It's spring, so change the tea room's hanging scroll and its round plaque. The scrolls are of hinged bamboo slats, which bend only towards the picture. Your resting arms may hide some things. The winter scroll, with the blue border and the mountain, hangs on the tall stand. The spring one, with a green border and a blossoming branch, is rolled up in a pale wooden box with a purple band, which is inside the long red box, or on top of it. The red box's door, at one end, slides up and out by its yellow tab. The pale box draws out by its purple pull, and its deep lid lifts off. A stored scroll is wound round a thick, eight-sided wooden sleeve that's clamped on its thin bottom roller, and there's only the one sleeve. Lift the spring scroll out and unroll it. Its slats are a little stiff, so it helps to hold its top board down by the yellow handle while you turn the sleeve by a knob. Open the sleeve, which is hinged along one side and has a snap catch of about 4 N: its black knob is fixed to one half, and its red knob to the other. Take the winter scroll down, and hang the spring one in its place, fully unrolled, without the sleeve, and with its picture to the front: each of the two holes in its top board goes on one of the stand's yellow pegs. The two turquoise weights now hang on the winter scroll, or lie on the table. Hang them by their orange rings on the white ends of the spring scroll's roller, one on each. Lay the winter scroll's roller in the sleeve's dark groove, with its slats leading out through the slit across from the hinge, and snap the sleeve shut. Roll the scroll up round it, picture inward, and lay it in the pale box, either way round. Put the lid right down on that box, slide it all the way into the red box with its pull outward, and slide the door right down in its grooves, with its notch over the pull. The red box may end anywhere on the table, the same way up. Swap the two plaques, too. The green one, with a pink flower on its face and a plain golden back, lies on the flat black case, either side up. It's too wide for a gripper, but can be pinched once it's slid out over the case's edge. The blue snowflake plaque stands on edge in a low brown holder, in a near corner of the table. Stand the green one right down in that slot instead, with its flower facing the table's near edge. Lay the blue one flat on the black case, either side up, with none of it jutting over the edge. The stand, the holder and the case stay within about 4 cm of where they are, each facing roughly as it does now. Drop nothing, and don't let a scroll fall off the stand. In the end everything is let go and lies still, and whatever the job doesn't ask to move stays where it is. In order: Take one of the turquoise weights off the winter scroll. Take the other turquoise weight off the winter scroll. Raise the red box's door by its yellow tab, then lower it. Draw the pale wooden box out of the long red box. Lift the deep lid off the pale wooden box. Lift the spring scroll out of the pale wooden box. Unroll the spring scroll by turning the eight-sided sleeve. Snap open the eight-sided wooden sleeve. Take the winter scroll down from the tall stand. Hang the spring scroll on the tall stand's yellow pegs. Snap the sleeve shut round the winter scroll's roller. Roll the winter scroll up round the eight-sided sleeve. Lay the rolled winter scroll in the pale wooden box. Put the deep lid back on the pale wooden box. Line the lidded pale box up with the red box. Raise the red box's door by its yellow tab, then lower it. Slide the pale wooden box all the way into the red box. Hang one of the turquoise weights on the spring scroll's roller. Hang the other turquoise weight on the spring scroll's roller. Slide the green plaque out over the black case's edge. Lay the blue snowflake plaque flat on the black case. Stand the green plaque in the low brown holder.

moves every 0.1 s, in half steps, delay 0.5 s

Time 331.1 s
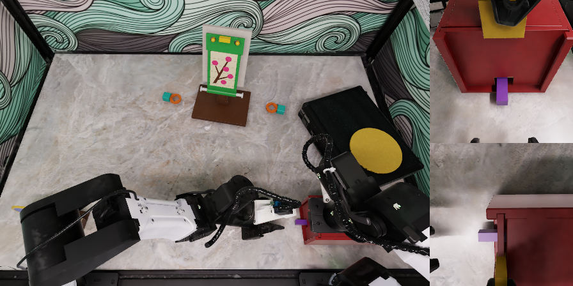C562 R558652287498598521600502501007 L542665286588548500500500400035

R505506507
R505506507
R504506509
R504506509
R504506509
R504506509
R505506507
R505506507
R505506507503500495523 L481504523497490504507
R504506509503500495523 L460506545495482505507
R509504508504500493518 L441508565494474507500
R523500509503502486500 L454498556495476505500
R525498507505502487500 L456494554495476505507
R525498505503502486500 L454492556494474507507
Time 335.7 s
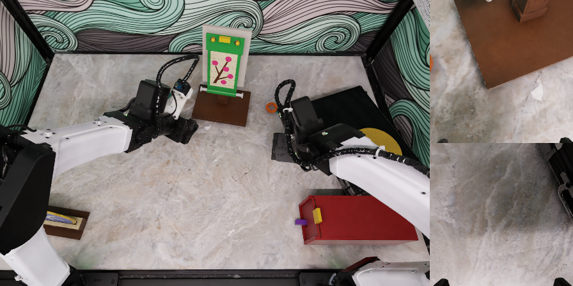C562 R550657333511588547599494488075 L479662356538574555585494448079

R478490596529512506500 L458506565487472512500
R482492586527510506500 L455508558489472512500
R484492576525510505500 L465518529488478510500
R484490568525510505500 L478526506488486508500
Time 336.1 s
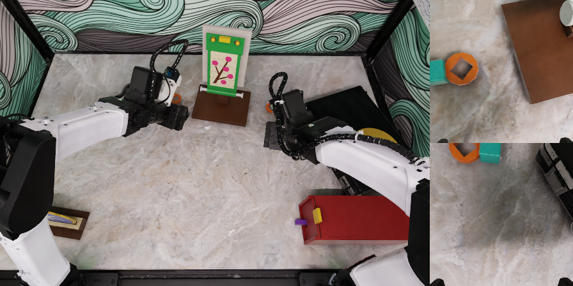C562 R548659343513584553599494485079 L471661364529577557591496459079

R483492562523510507500 L489526496491492506500
R485492554521508506500 L492522498493494505500
R483490550521508506500 L493520503495494505500
R484490546519506506500 L493520503495494505500
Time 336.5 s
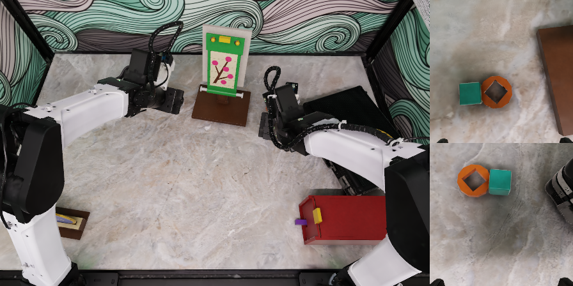C562 R546662353516579559598495481079 L466659375520579558595498469079

R485490544519506508500 L495516503497496504500
R485490542517506508500 L497508504
R483490541517506508500 L502500502
R484488538515506507500 L502496502
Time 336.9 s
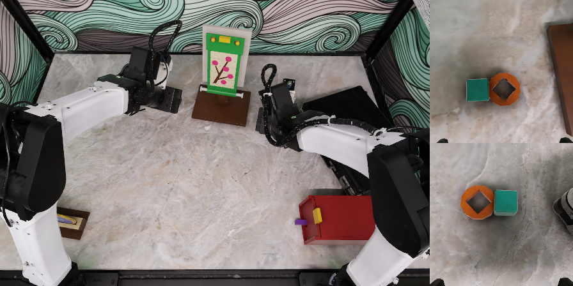C562 R546663358517576562598495479079 L466660374519580556596498471079

R486486530515504507500 L502498502
R489486524513504507500 L504498503
R489486522511504506500
R490488520511504506500
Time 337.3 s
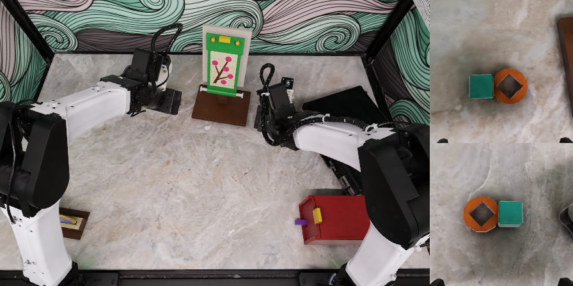C562 R545665361518574564597495477079 L465662374516582555596499473079

R490488518511504506500
R490490516509502506500
R493492513505502503500
R496494509
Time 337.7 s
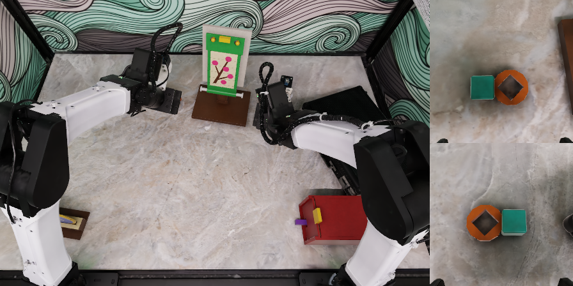C562 R545665363519573566597496477079 L465662374516582555596500473079

R497498504
hold
R501502496
R501502496
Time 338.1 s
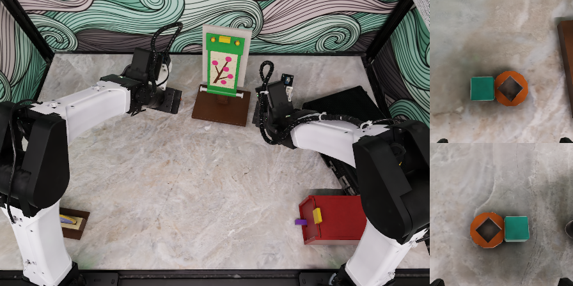C562 R544663365518571568597499475079 L465662374516582555596500473079

R501502496
R501502496
R500502498
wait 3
R504522511 L503518515
R507536524 L504534529
R507536526 L504534527
R506528530 L503534525
R505514534507498504500 L501522525
R502510537509498504500 L502516531
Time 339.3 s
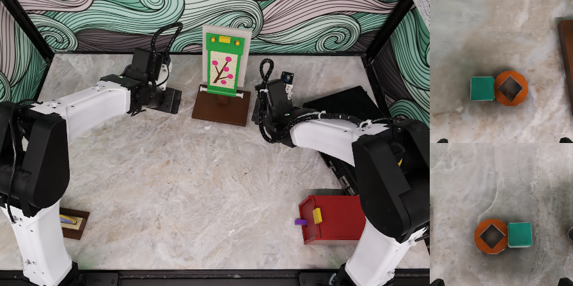C562 R544663366518570569597500474079 L465662375516582555596500473079

R500506529507498504500 L499510522
R499506526505496503500 L497512516
R497502526505496503500 L495510513
R499504526505496505500 L497510516
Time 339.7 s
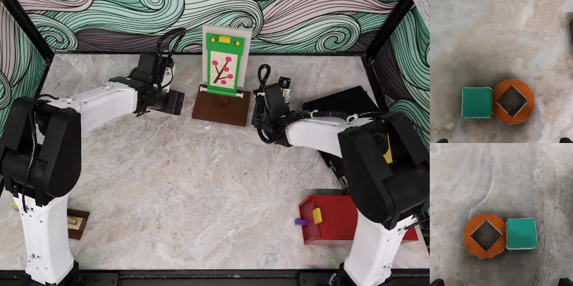C562 R545670368520572566596497474079 L466669378515583554596500473079

R499508524503496505500 L497512516
R499510522 L495514515
R499508522 L495514513
R498506520 L494510511
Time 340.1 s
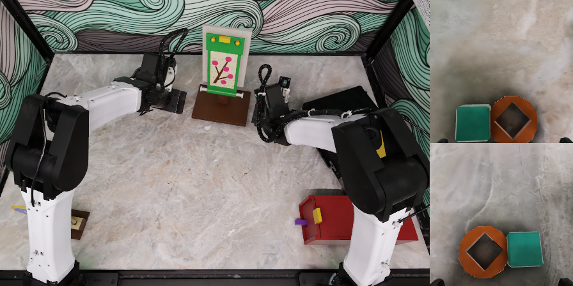C562 R546672371521571568596498473079 L467672381516582555596500473079

R497504516 L494506509
R498504510 L494500507
R496502507 L492500507
R499504506 L493500505
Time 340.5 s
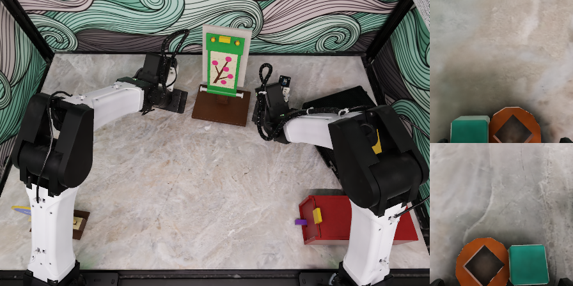C562 R547674373520570568596498473079 L467674383516582555596500473079

R499504506 L493500505
R499504506 L493500503
R497502504500498500460 L496502501500500500460
R498502502500498500460 L498500500500500500460
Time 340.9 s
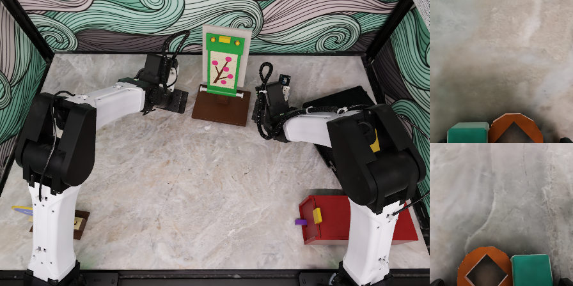C562 R547674374520570569596499473079 L468675383516582555596500473079

R500502498498500500460 L500500500500500500460
R500502498498500500460 L502500498500500500460
R500502498498500500460 L500502498500500500460
R500502498498500500460 L500500498500500500460
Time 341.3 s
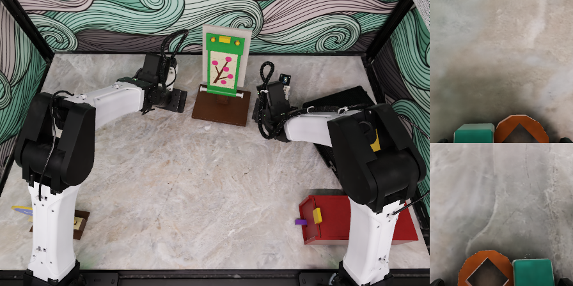C562 R546674375518570569597500474060 L466674384515582556596500474060

L500502498
L500502498
hold
hold
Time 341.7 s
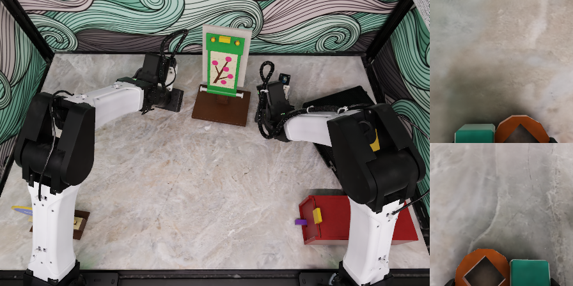C562 R546674375518570569597500475059 L466675384515582556596500474059

hold
hold
hold
hold
hold
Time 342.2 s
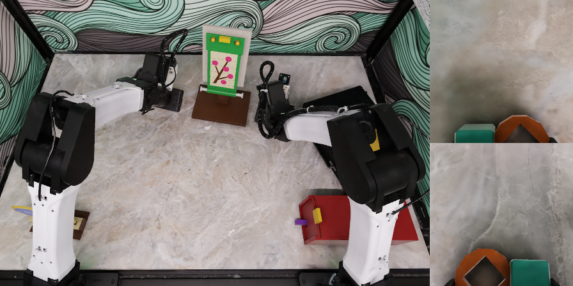C562 R546674375518570569597500475059 L466675384515581556596500474059

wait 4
R491476496501500506490 L508476491497500493490
R483450494503500515490 L517450487495500487490
R470440496506498530490 L526440485492500472490
R463430502511498543490 L533430487491498457490
R462426506518498551490 L534424493490498449490
R466430505521498556490 L529420498493496443490
R469436502521498557490 L527418499494494441490
R464432507524498560490 L529416500494494440490
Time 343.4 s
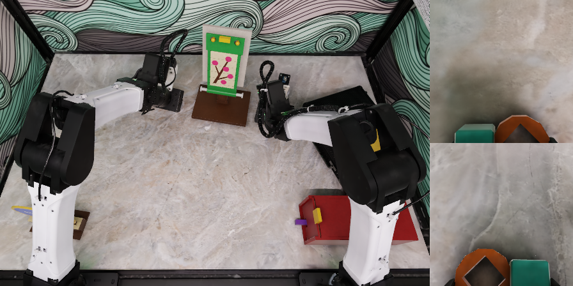C562 R545674374516572568597501475059 L467674384517582555596498473059

R461424510526498561490 L531418498496496440490
R459418512528498561490 L533420499496496440490
R461414512530498561490 L531418498497498438490
R461412512530498561490 L531414500499498438490
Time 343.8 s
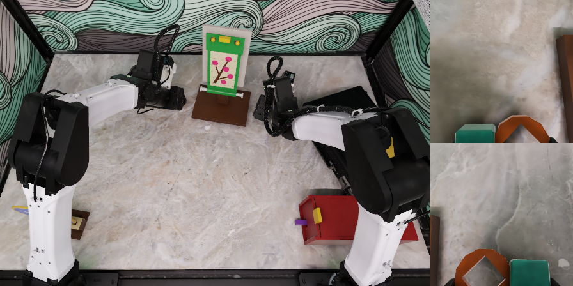C562 R541670373498573569594524476059 L471671381535580548593473477059

R463410511530498561490 L530408502499498438490
R463408511530498561490 L530406502501498439490
R465404509532498564490 L530402502501498437490
R465402509532498564490 L528402502501498437490
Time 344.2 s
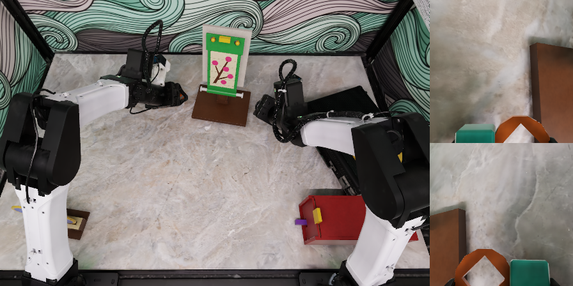C562 R537667371480567571585548478059 L474668379553572544584449483059

R468404508534498562490 L526402503501498437490
R470406506534496562490 L524402503503498439490
R473424504531496549490 L522418501504500450490
R476446505525498538490 L520430500508500463490
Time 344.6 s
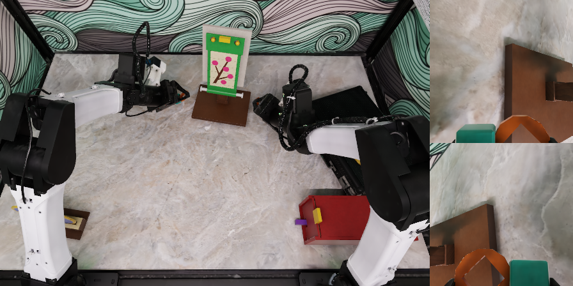C562 R534664371465557574569569479059 L477665378568559542569428490059

R479464504519498526490 L520442502510502471490
R480474500516498520490 L518454502509502477490
R482476500517498518490 L518462500508502481490
R482478498517498516490 L519474496505502485490
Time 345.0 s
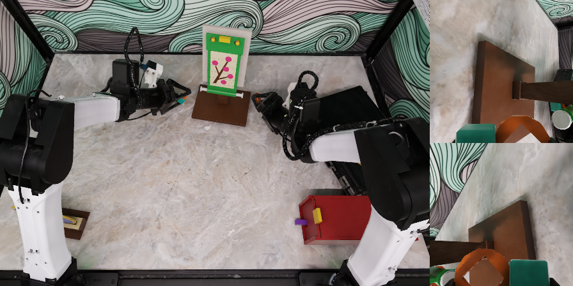C562 R531657371452540579548586486059 L479661377580543543548412497059

R482478496516498513490 L517482495505504487490
R483474494514498511490 L515484497504504491490
R486468497514498509490 L515484497504504493490
R488468498513498507490 L513488497503504495490
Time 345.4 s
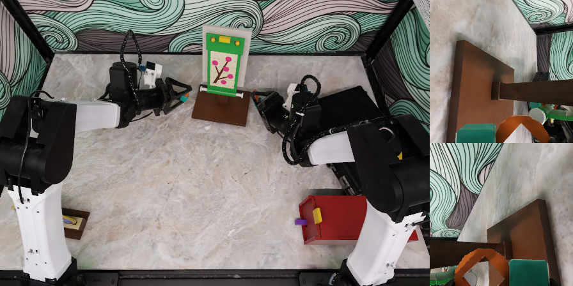C562 R529657372449533580540591488059 L481657377583534545539408496059

R491472496513498507490 L513490495503506495490
R491474496511498506490 L513490495503506496490
R491476496511498504490 L511492496
R494480499507500504490 L509496498
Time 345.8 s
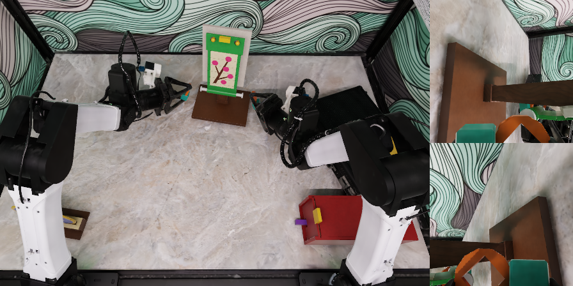C562 R528658372448530580536592489059 L481656377584530546536407496059

R498484502506500501490 L504496501
R500490502
R502492500 L499496504
R502494500 L499496504
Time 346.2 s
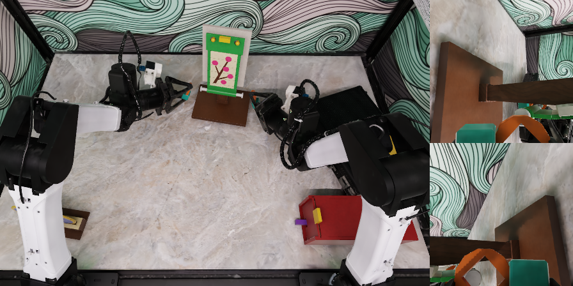C562 R527657371447527581535593492059 L482655376585529545534406495059

R502496500 L499496504
R502496500 L499496504
R502496500 L499496504
R500496500
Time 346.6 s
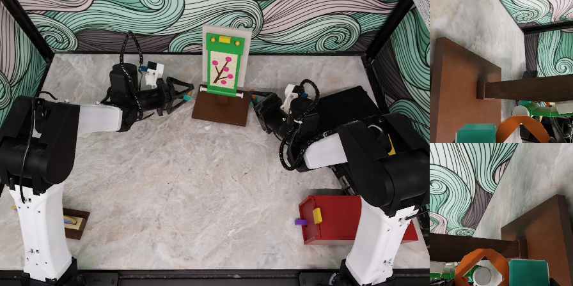C562 R527655371447525581534594494059 L483655376585528544534406494059

R500496500
R500496500
R500496500
R500496500
R500496500
hold
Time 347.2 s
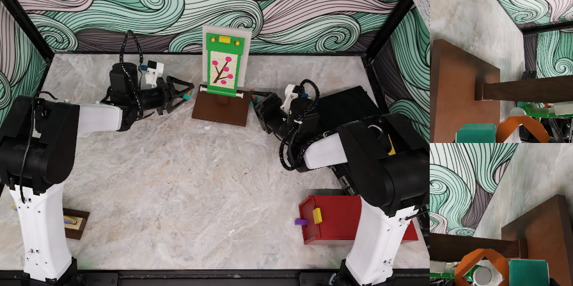C562 R527655371447525581534594494059 L483655376585528544534406494059

hold
hold
hold
hold
hold
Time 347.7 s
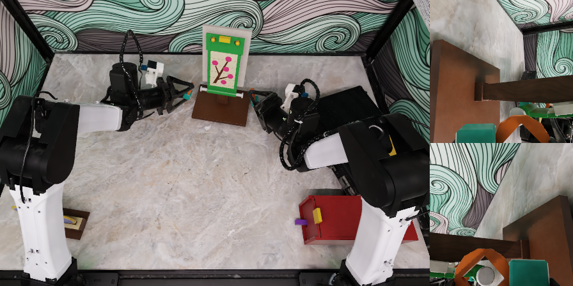C562 R527654371447524581534594494059 L483655376585528544534406494059

hold
hold
L512504511500502500490
L526504522502506500490
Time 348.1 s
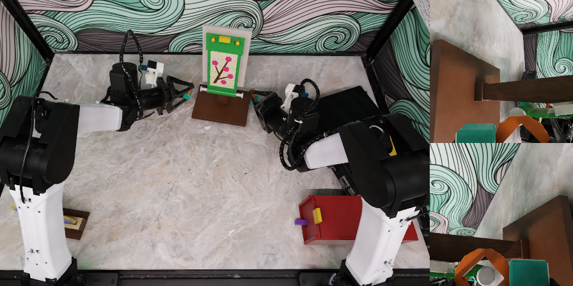C562 R527655371447524581534594494059 L483655376585528544534406494059

L525504517
L520506504
L519506490
L520504490
L526502491
L530502492
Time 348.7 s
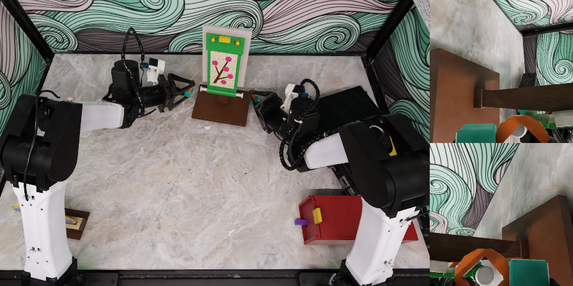C562 R527655371447525581534594494059 L485655380586527544534406492059

L530502494
L527502498
L516500501
L509498506
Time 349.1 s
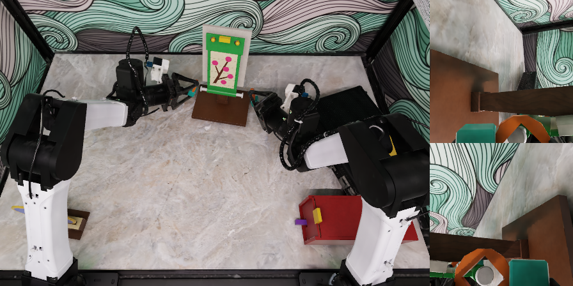C562 R527655371447525581534594494059 L487655379587528542534406492059

L503502507
L503506507501494496490
L503508505501496494490
L505510503500496492490
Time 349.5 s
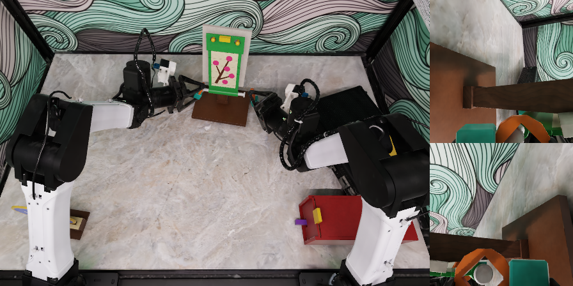C562 R527655371447525581534594494059 L491656377587528540534406492059

L505504503500496492490
L507494504500498492490
L512484501498498481490
L517476497496500473490
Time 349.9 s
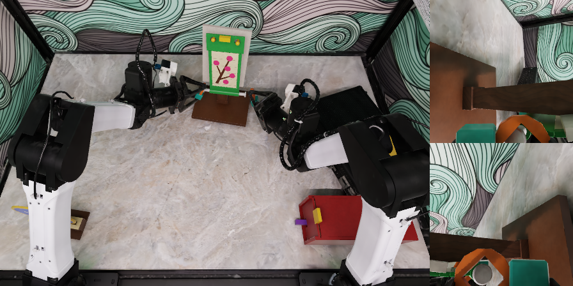C562 R527655371447525581534594494059 L492656378587527541533406492059

L520478494495500464490
L519478490496502458490
L515486487498502463490
L509494486500502471490
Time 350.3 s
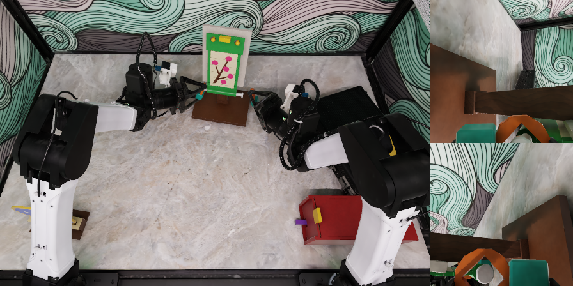C562 R527655371447525581534594494059 L492657379587525542530405494059

L505498487500502480490
L505500487500502482490
L504506489499502484490
L502512488499502485490
